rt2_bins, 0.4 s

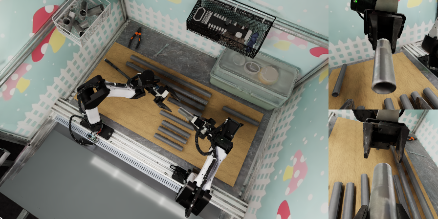R 243 -169 224, 24 92 -32, 95 -15 29, 32. L 270 -48 205, -18 -98 -3, -97 18 -17, 60. Camera -76 -184 1206, 28 16 -95, 49 -87 0

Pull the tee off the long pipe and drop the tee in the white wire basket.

0 128 128 128 128 128 128 255 125 104 131 126 126 127 91
